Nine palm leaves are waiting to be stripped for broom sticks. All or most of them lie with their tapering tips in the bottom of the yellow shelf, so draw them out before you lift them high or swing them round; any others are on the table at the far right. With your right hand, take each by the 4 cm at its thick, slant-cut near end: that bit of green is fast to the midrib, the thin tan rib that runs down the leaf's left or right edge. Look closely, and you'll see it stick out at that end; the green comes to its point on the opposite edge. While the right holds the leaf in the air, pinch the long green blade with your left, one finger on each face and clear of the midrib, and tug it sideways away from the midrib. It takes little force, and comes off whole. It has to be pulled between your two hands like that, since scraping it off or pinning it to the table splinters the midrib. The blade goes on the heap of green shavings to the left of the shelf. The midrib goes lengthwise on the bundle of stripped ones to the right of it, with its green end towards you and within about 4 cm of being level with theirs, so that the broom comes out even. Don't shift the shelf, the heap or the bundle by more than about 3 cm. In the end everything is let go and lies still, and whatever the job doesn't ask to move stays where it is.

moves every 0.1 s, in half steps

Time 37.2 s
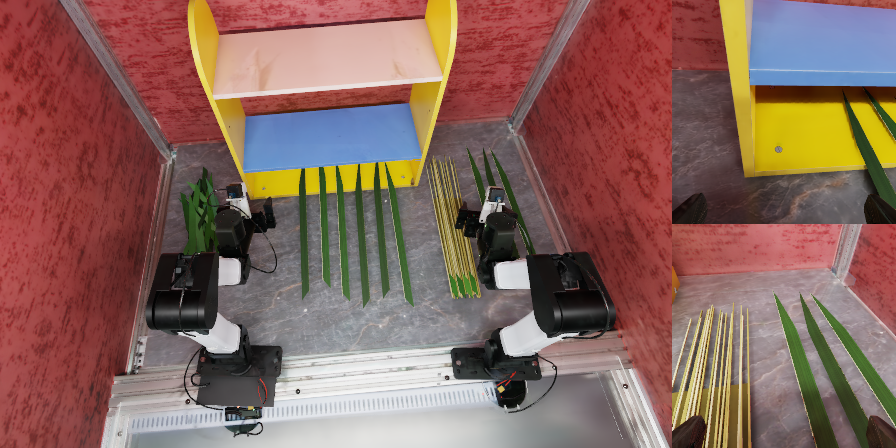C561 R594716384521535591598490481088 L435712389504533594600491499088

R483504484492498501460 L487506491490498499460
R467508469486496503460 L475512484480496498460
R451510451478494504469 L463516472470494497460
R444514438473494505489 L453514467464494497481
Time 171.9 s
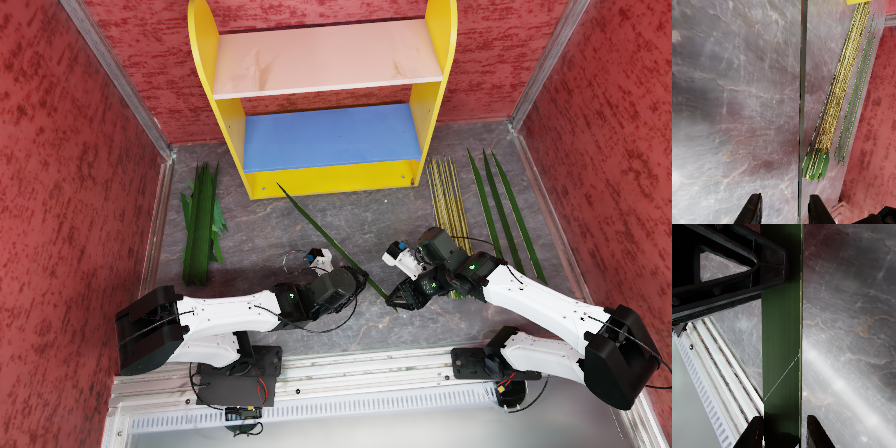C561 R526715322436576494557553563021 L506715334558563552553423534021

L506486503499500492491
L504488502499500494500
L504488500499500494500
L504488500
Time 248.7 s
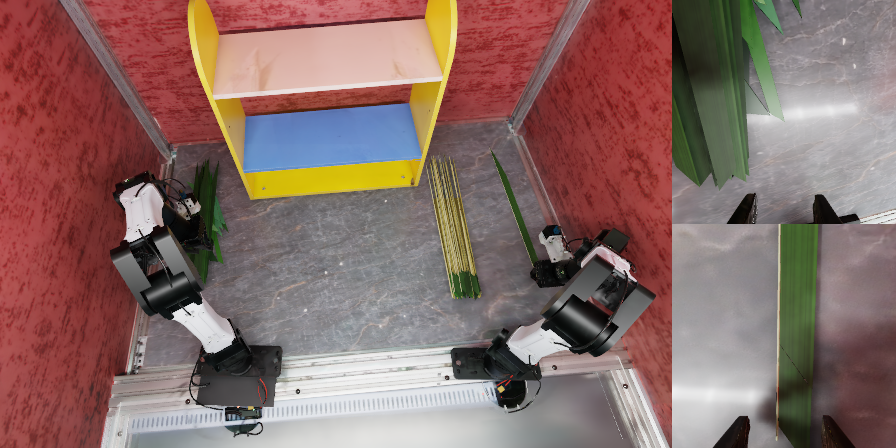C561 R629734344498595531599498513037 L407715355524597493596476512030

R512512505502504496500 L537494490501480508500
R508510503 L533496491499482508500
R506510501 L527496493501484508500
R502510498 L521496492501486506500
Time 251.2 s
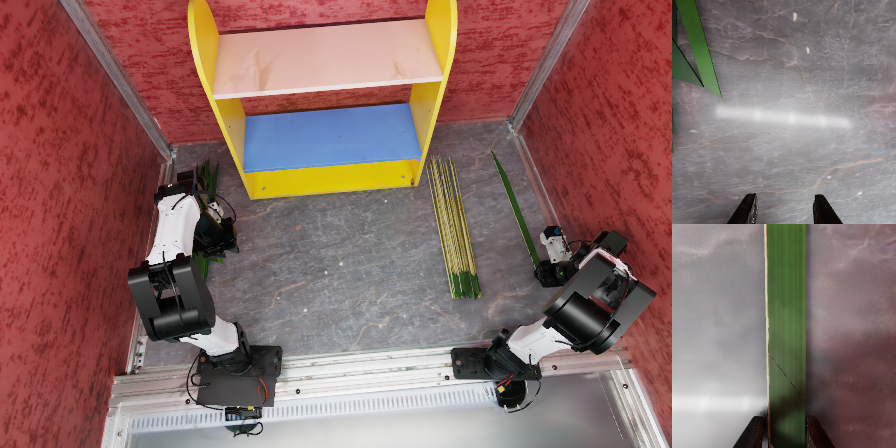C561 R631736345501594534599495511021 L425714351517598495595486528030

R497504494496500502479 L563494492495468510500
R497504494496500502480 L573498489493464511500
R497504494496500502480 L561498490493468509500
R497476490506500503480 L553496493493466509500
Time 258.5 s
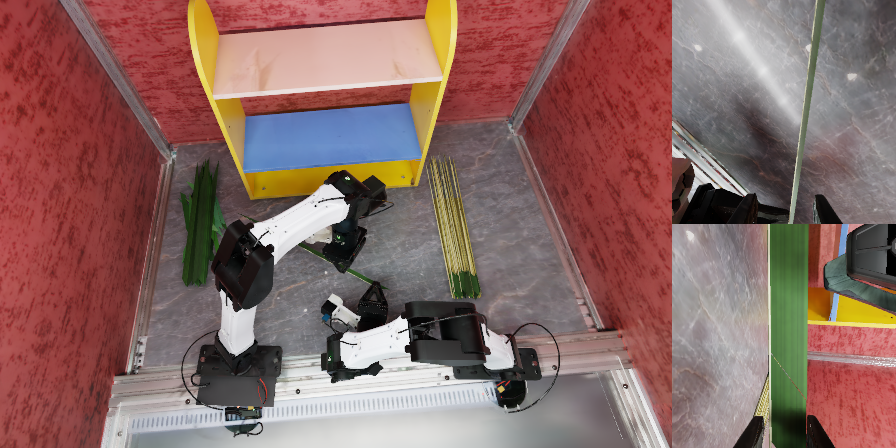C561 R515712327519515597501401515021 L496710338501596474548523585030

L502546502500510496500
L504534502502506496500
L509516507505504494500
L507508507503502494485
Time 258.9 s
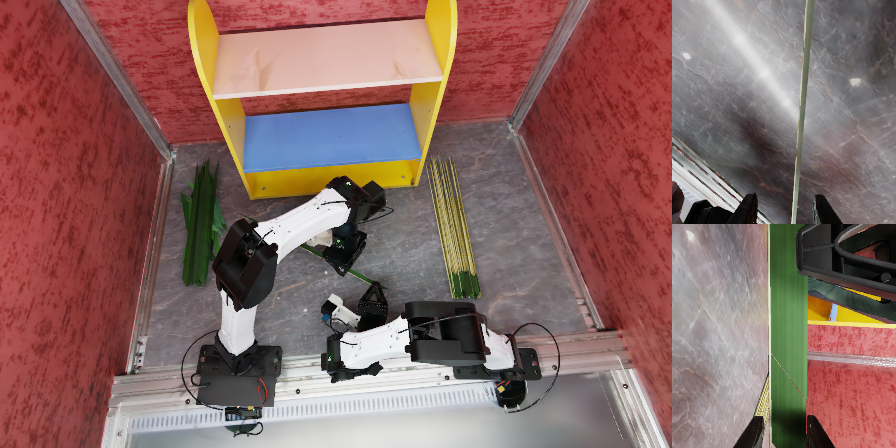C561 R515712327519515597501401515021 L496714338501596473551523583027

L504508504502500496485
L502506502502500498492
L502506502
hold
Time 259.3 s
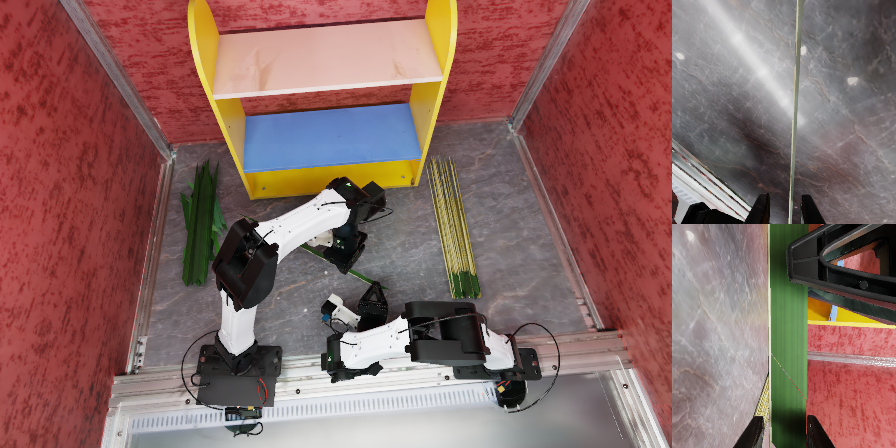C561 R515712327519515597501401515021 L496715339502596474551522583016

hold
L498500500500500500485
L498500500500500500485
hold
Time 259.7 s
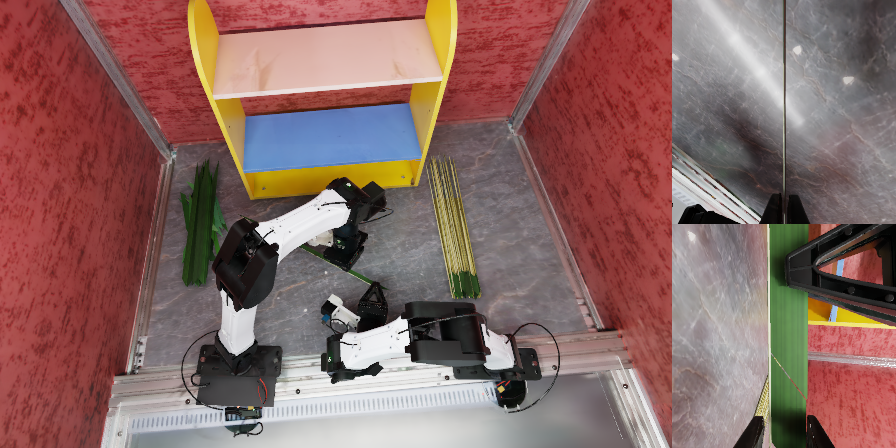C561 R515712327519515597501401515021 L496715339502597474552521583002

L498498498
L498498498
L498498498
L498482500
L500468504
L499446508
L499428512
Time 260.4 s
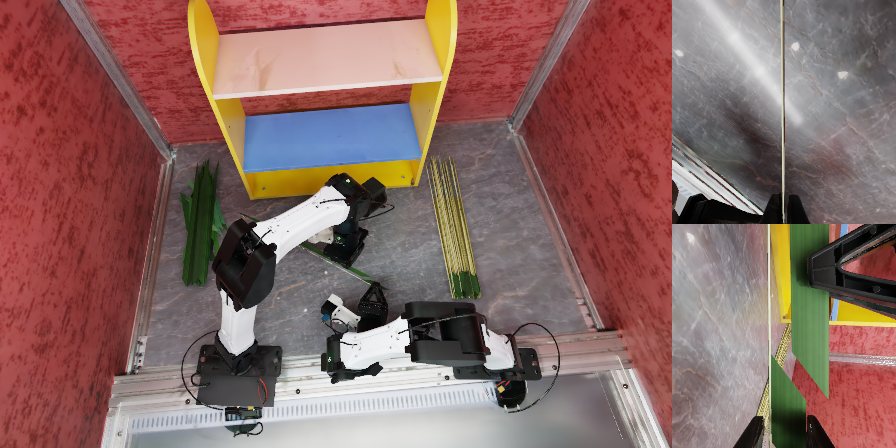C561 R515713327519515597503401515021 L497712340503597475552520583002

L497446506
L490476499495500506499
L487500493493500507499
L490502497495500506499
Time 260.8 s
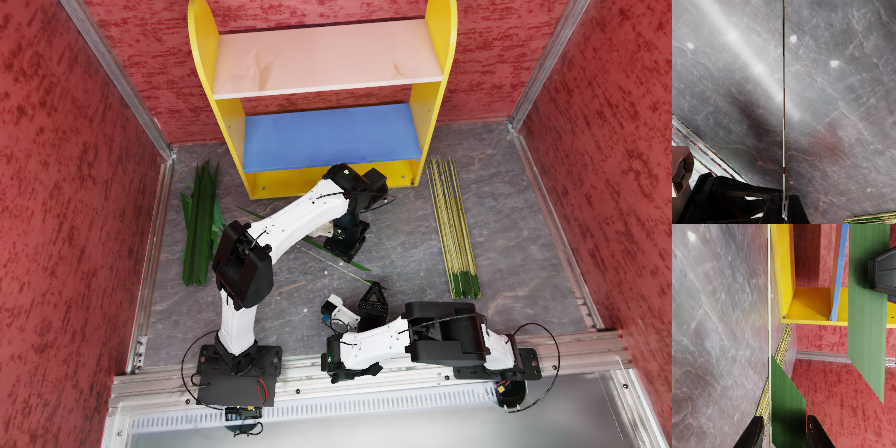C561 R515713327519515597502401515021 L497705340504597476552519583002

L494504501
L496504502
L498502502
hold
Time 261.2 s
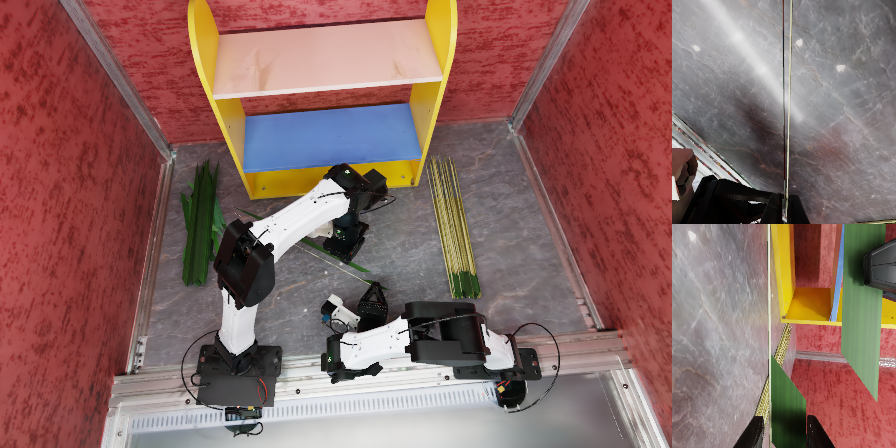C561 R515713327519515597501401515021 L497706340502596474551522583002

L502496502
L502496504
hold
hold
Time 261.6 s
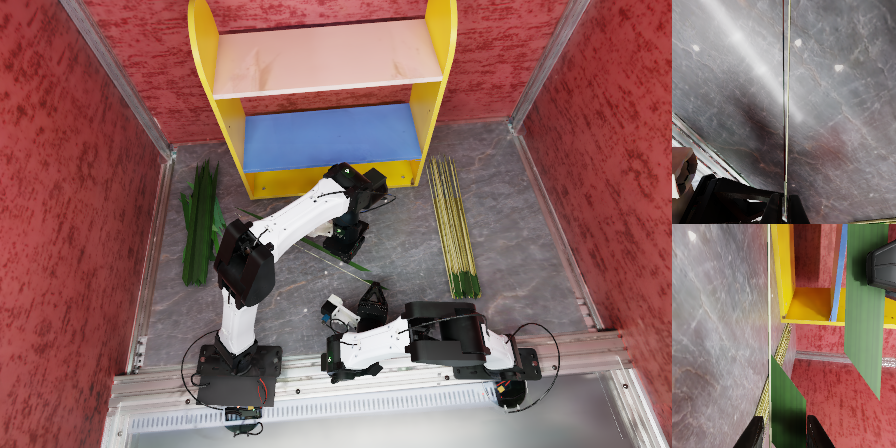C561 R515713327519515597501401515021 L497706340502597474551521583002

hold
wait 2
R516506500499504510490 L482498500502500502499
R530512497500506520490 L464498502503498506499
R553518495499512534490 L435496504505498511499
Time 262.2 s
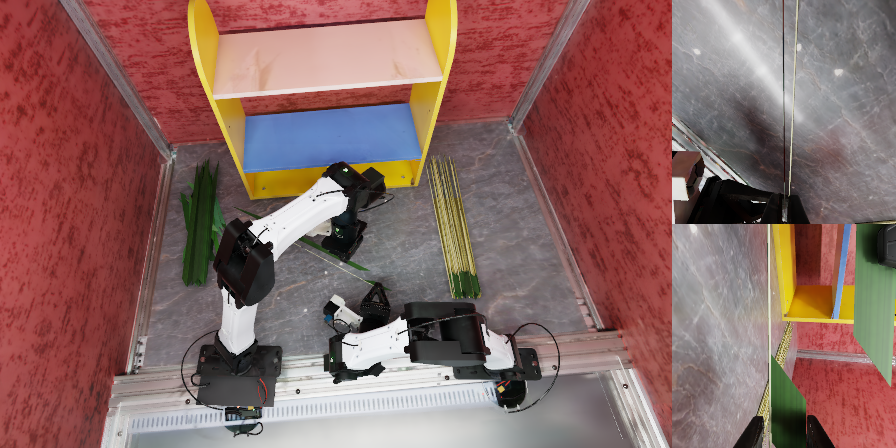C561 R518715327520515597503401515021 L495706341501596473550522583002

R567518494499516550490 L413492504509498513499
R569512495500518562490 L401486504513502513499
R567510494499520570490 L401484504513504513499
R563510496501520572490 L403488505513506515499
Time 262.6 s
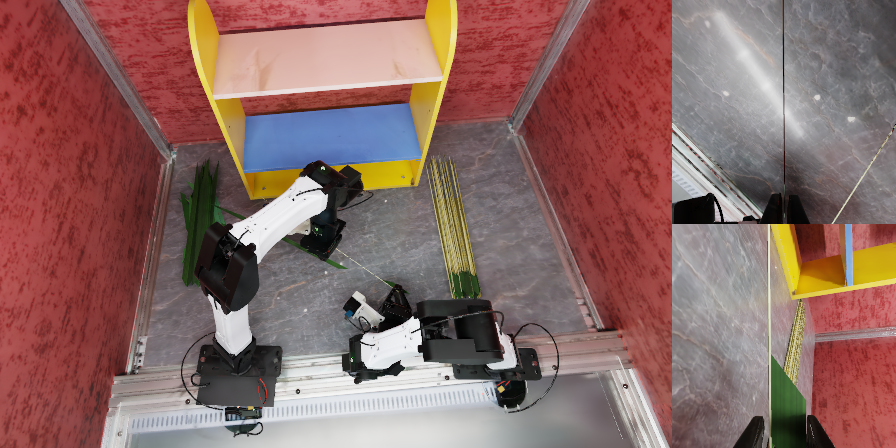C561 R530717327524519595525404513021 L481705342496597476547523585002

R561512496501518572490 L405496505511508515499
R558510500503518573490 L407498505509510515499
R558510502505516571490 L409500507509512515499
R554508505507516571490 L411500509509516513499
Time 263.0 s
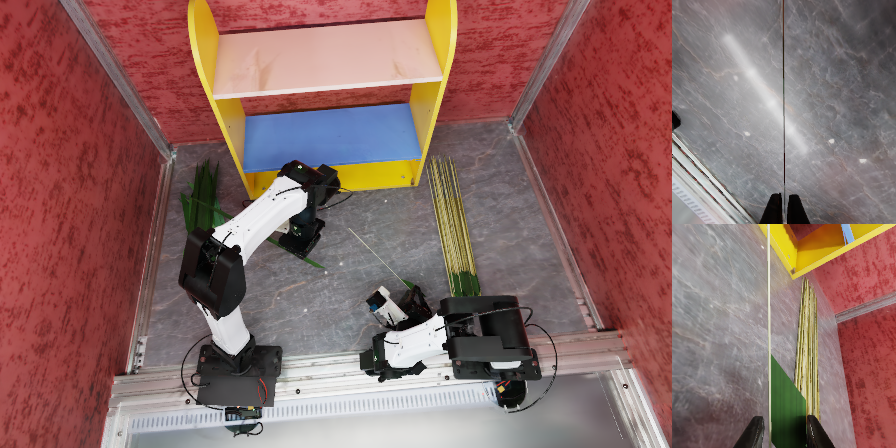C561 R541718327524524594552415508021 L468706343490597478548524585002

R552506507509516571490 L413502508509518513499
R549502511511516571490 L415504510509520511499
R549498513513516572490 L416506512509522511499
R547492517515516570490 L418510516509526511499
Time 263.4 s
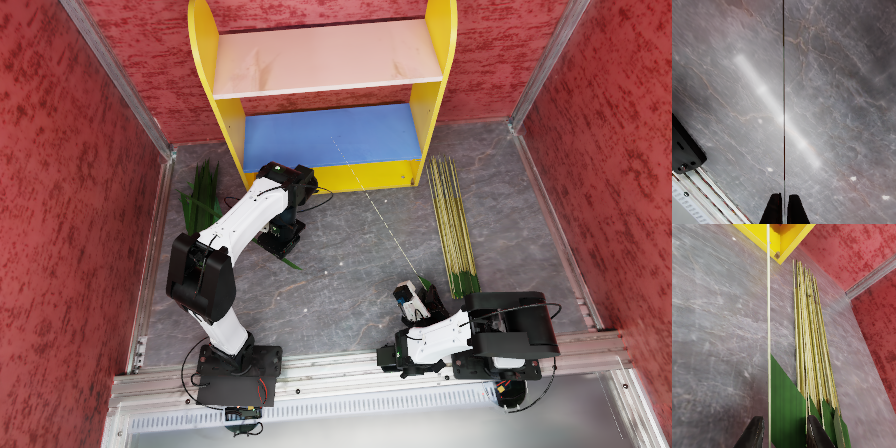C561 R552719328524527593574433500021 L455707344484596478552528581002

R544488520517516568490 L420512518507528511499
R544480526520518564490 L418516520505534511499
R543478530522520562490 L413518522503540510499
R541476534514522558490 L409520523501548512499
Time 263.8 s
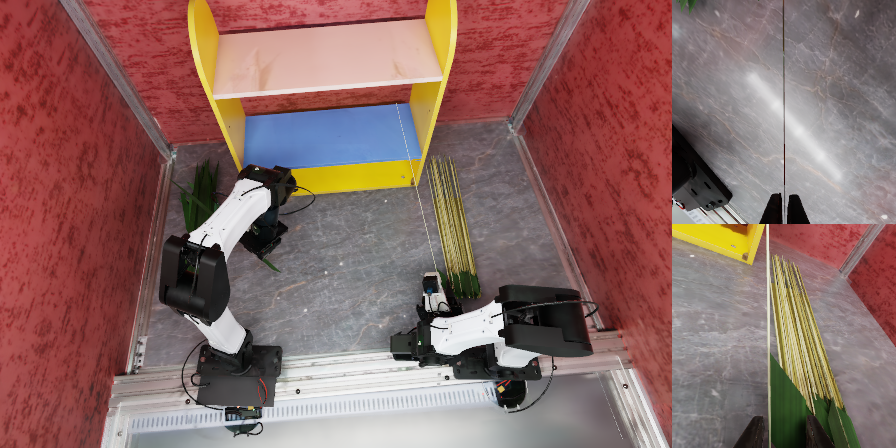C561 R562718332528528592589457486021 L443710346478595477561532573002

R539476534507522553490 L407520525499554512499
R522478526504514539490 L430514521501546510499
R516488520489510529490 L428514521501546512499
R517502516474508524490 L423514523501550512499
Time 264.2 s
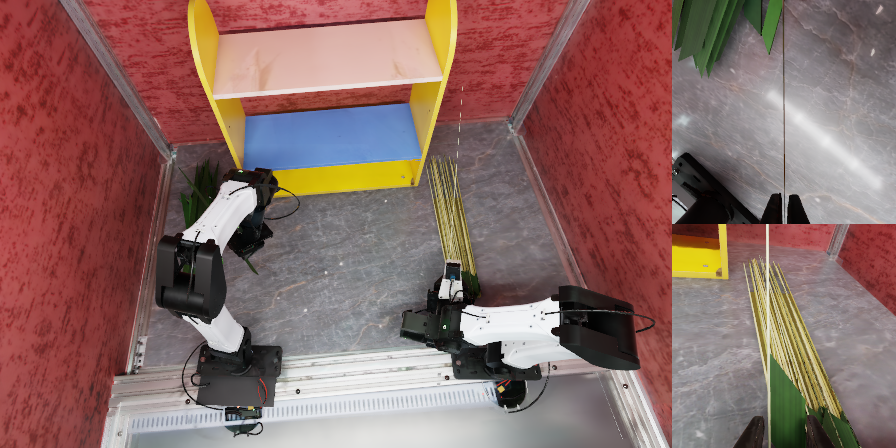C561 R566715335530532590594476476021 L433713348472593477572536559002

R523510510461504524490 L411516522499550514499
R520516504453496524490 L407516523501548514499
R515526495448486519490 L409514527503548514499
R513532491444480517490 L411512527503546512499
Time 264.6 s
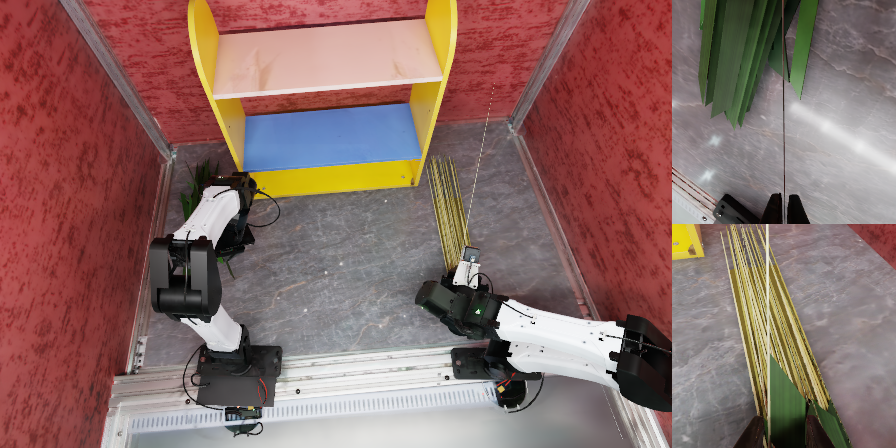C561 R574715338530555578595487473021 L419717349464591478582542540002

R507536487442472516490 L411512529505544513499
R504534484444468517490 L413512530505542513499
R489524487458468514490 L437506526507532513499
R479514488466466515490 L445502527509530513499
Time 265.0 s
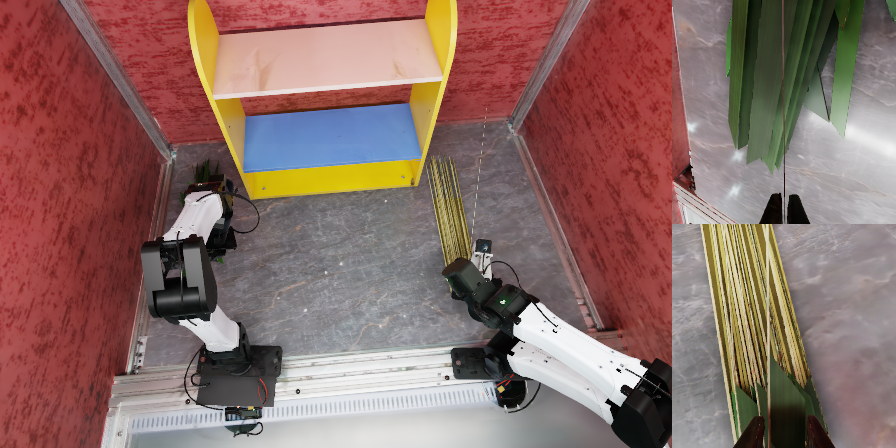C561 R580721337523576561597486481021 L408720351460590481586544525002

R477508492472468515490 L449502527509526511499
R484500496476474516490 L448502523509522511499
R484496500482476516490 L452500521509518511499
R480494502487476515490 L460500520509516511499
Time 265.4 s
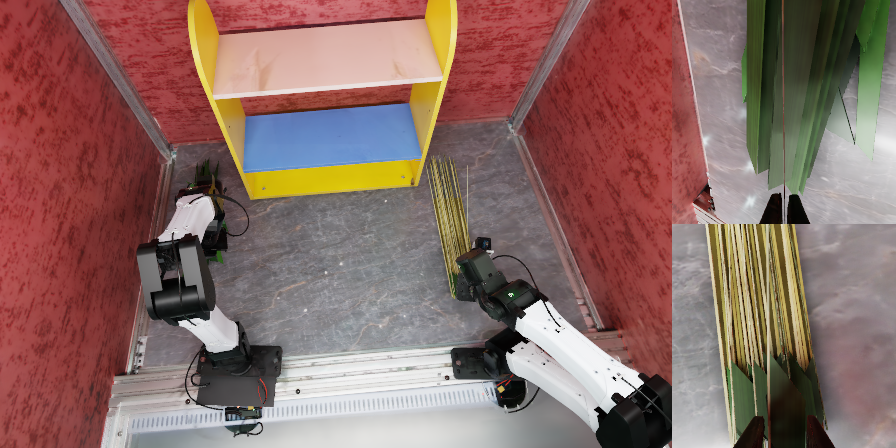C561 R581723335516584552599488489021 L403721352458589484588545518002

R480494504491478513490 L466498519509514511499
R479490506493480511490 L468498517509512509499
R483490508495482512490 L470498515509510509499
R485488509497484512490 L470500515509510509499
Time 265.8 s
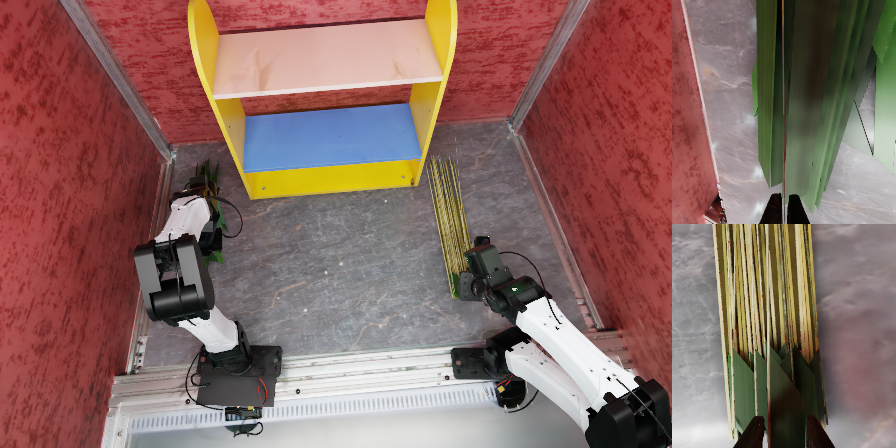C561 R581725335510589544599490496021 L399722354457589487588545513002

R487488509499486512490 L473500513509510509499
R485486511501486510490 L477498514509506509499
R483484512505488509490 L483496514509504509499
R483482514507490507490 L487494513511502509499
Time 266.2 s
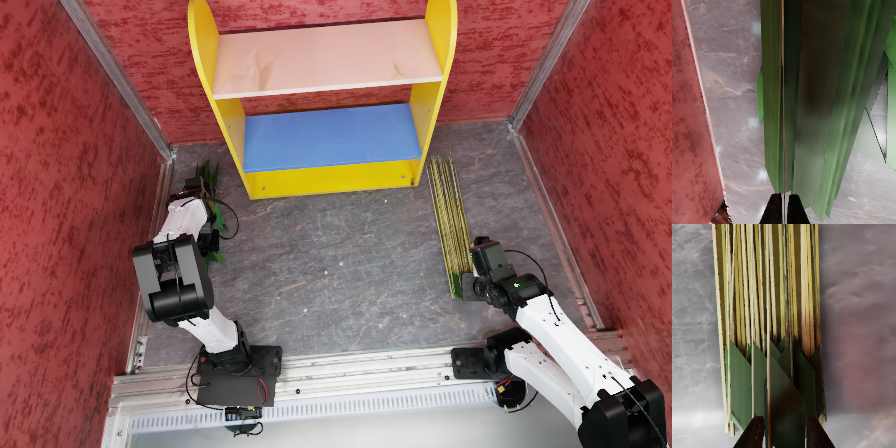C561 R581726334508591540600491500021 L397723354456589488589545510002

R483482514509494507490 L489494513511502509499
R484482517509496507490 L489494511509500509499
R486482517509496507490 L489494509509500509499
R487484515509496507490 L489492509509500509499
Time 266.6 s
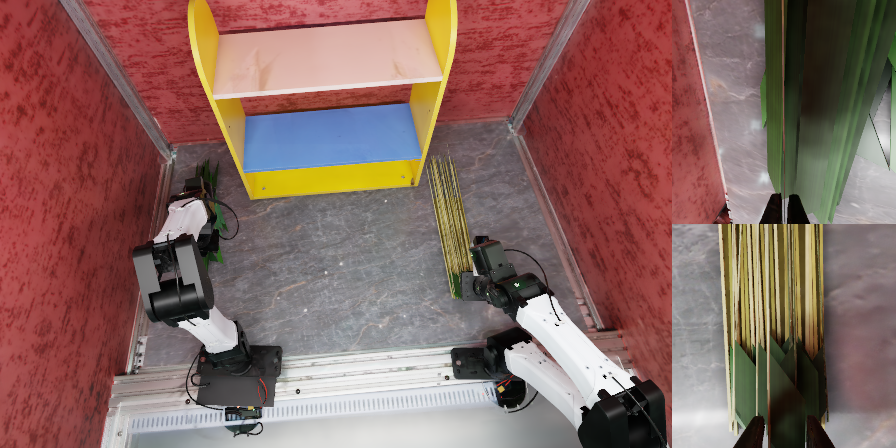C561 R581725334506591541600493501021 L396723354455588489588546510002

R489486513508496505490 L493492507507500507499
R493490511506498505490 L495492506506500505499
R495494508 L498496504
R497498506
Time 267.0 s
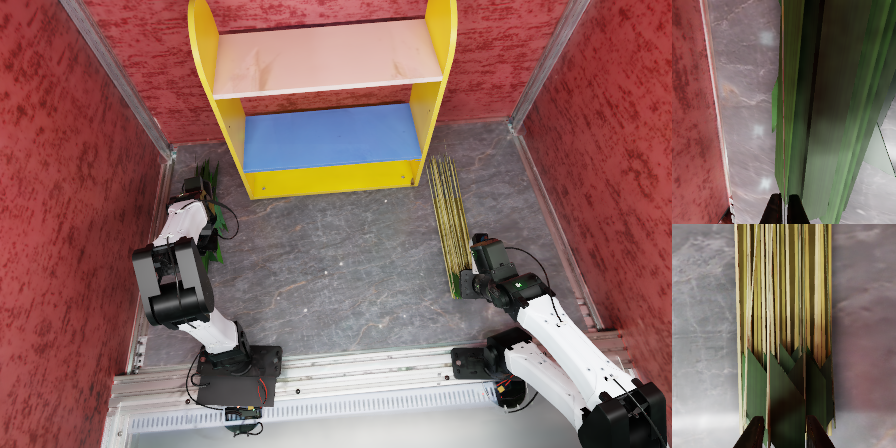C561 R580723336504590543600495502021 L395722355452587492587548512002

hold
hold
hold
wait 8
R504512498490500499490 L502510498496500498499
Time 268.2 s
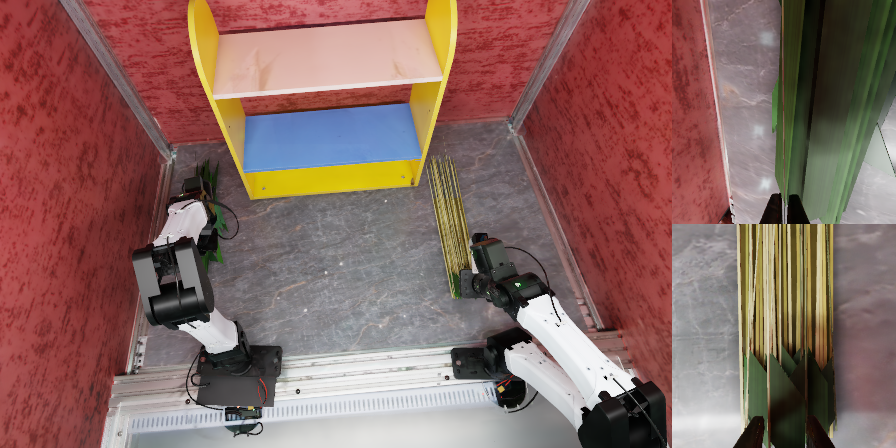C561 R579723336503590544600495503021 L395722355452587492587549512002

R506522497480500498490 L502518498492500497499
R504524498478500500490 L502520498490500497499
R498522498478498500490 L502524498488500497499
R494510497488498503518 L502518498490500499529
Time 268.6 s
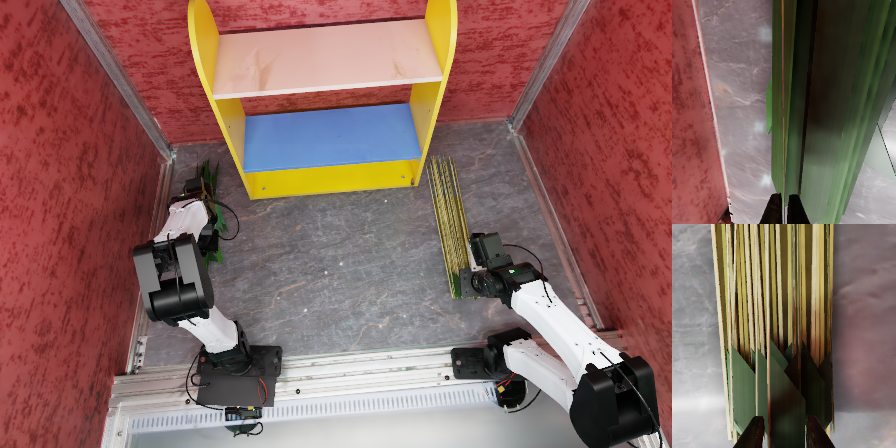C561 R581728336505594533600494502021 L395724355453587490587548510002

R494500499496498504518 L500512500494500499529
R496498498500498502515 L500506502496500500520
L498506500
L498506502
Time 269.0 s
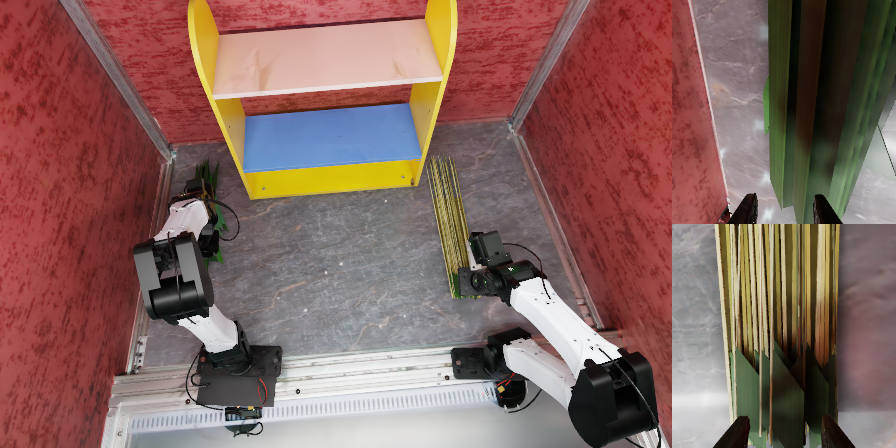C561 R580728336504595531600495502037 L396724355453587489587548510030

L498504502
R498454498500500500540 L500460502496500500540
R500408498500500500540 L500410502498500500540
R500372498500500500523 L498368504500500500532
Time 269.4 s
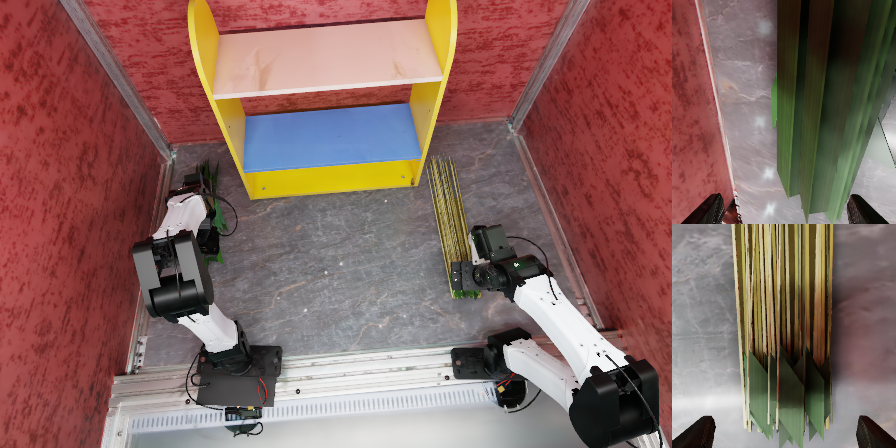C561 R579718339503594535600496503077 L395719356453587487587548509071

R503368486 L500352496502500500512
R509428469484500496500 L504394482498500500507
R512480463480500494500 L507442475494500499500
R512520463478500494500 L507484471490500499500
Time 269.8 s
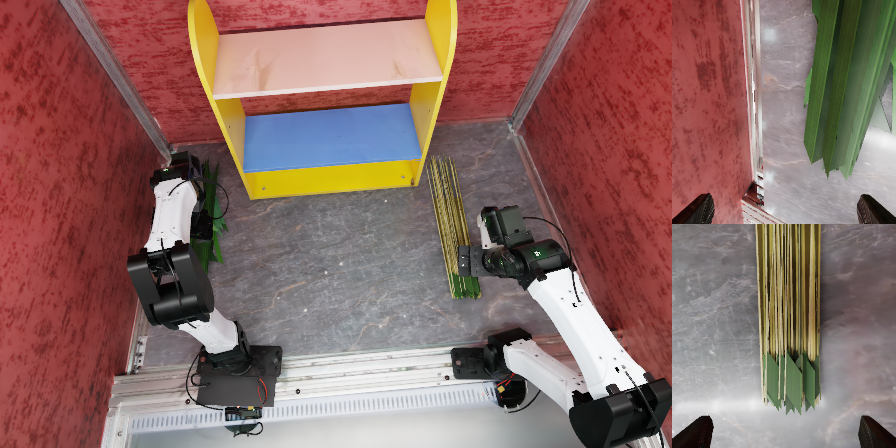C561 R579703339502593537600496503079 L395704357453587489587548510080

R509522471482500496500 L504492480492500499500
R506516480488500497500 L501492490
R505514486490500497500 L501492494
R503512490492500497500 L500492498
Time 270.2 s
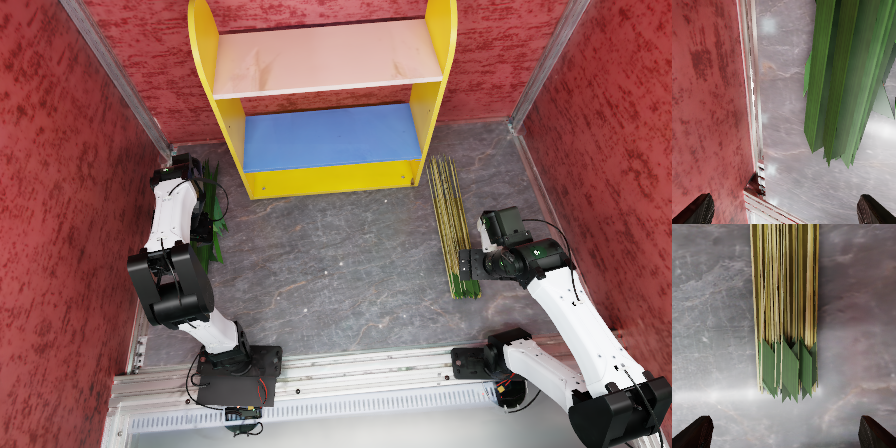C561 R580704337503594533600495503079 L395704355453587486587548508080

R503510492 L498492502
R500506496 L498492502
R500504496 L500494504
L500494504
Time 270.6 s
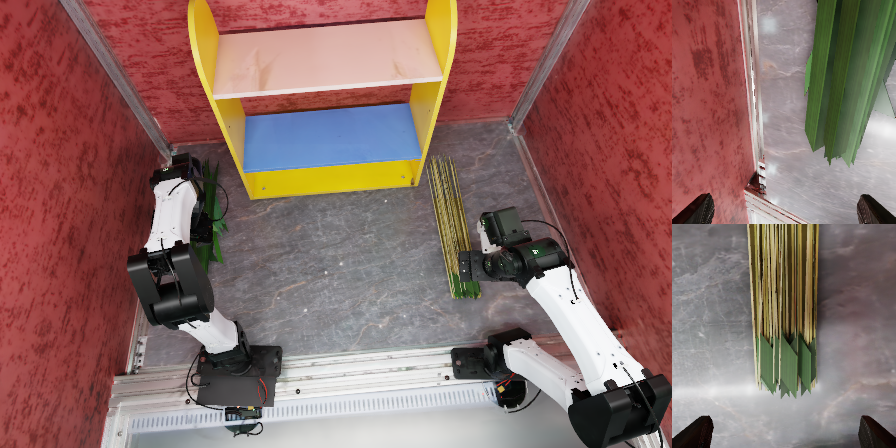C561 R580705336504595531600495503079 L395703355453587486587548508080

L500496502
L500496502
hold
hold
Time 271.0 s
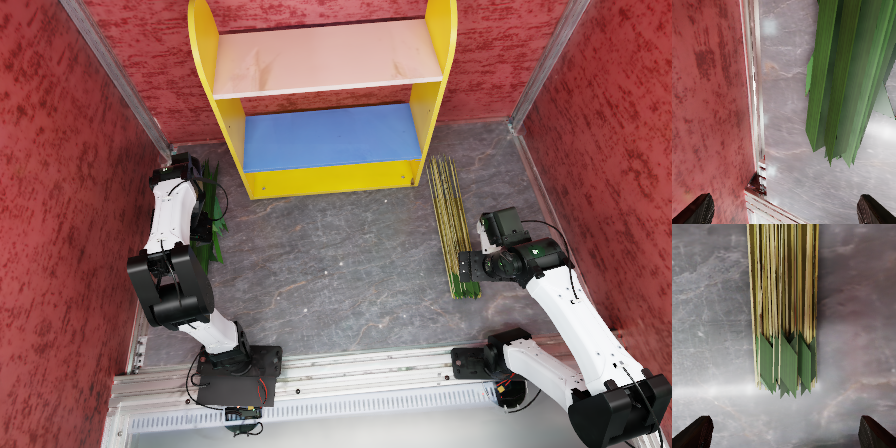C561 R580705336504595531600495503079 L395703355453587486587548509080

hold
hold
hold
hold
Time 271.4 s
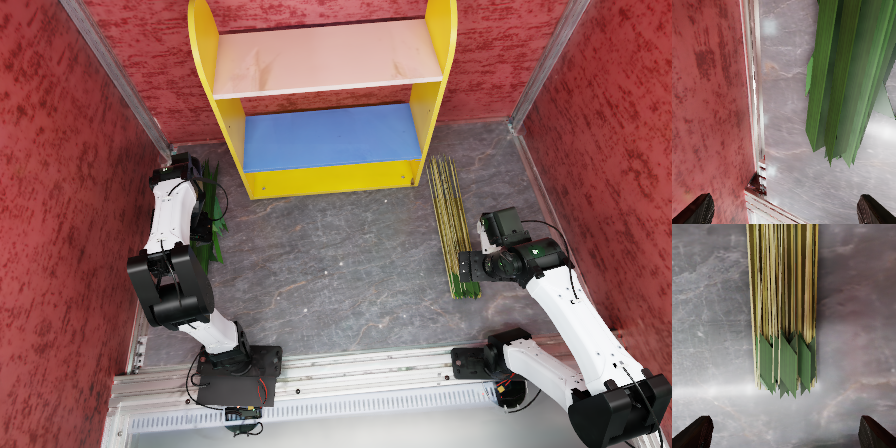C561 R580705336504595531600495503079 L395703355453587486587548509080

hold
hold
hold
hold
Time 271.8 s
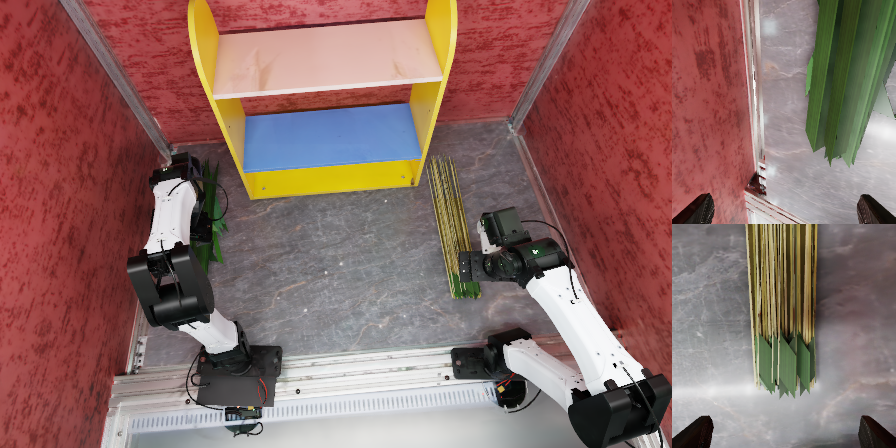C561 R580705336504595531600495503079 L395703355453587486587548509080

hold
hold
hold
hold
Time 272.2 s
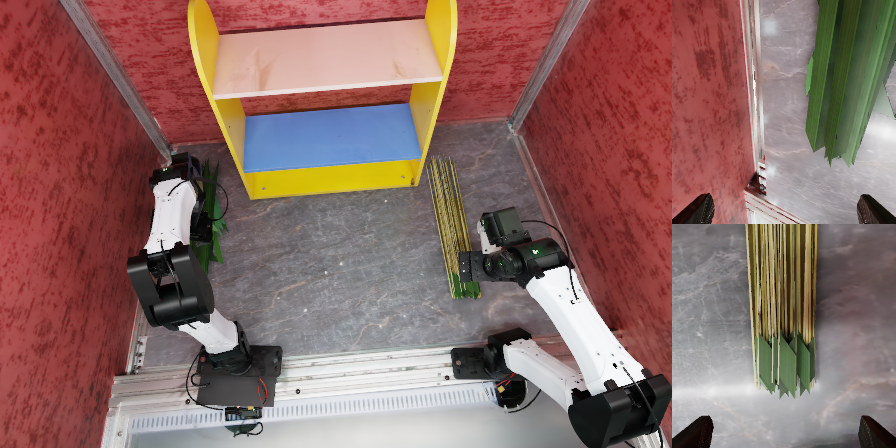C561 R580705336504595531600495503079 L395703355453587486587548509080

done
